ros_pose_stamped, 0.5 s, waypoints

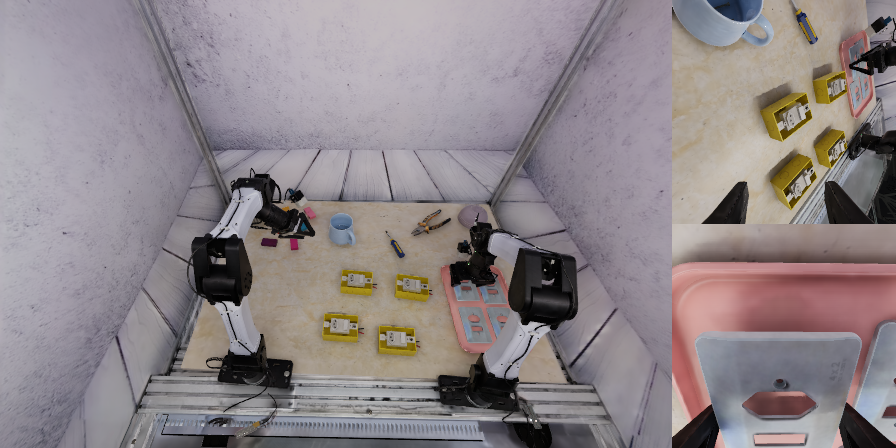R 325 -333 33, 0 0 -100, 9 -100 0, 75. L 352 201 210, 7 -70 -71, -28 -69 66, 49. Camera -186 57 890, 65 6 -76, 9 -100 0
right_pose: {position: {x: 0.3248, y: -0.3330, z: 0.0326}, orientation: {x: 0.999, y: 0.046, z: 0.002, w: 0.000}}
right_gripper: {position: 0.0755}
left_pose: {position: {x: 0.3516, y: 0.2006, z: 0.2102}, orientation: {x: 0.916, y: -0.119, z: 0.086, w: 0.374}}
left_gripper: {position: 0.0487}

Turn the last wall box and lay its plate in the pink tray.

right_pose: {position: {x: 0.3252, y: -0.3355, z: 0.0229}, orientation: {x: 0.999, y: 0.043, z: -0.003, w: -0.001}}
right_gripper: {position: 0.0631}
left_pose: {position: {x: 0.3515, y: 0.2006, z: 0.2104}, orientation: {x: 0.916, y: -0.119, z: 0.087, w: 0.374}}
left_gripper: {position: 0.0496}
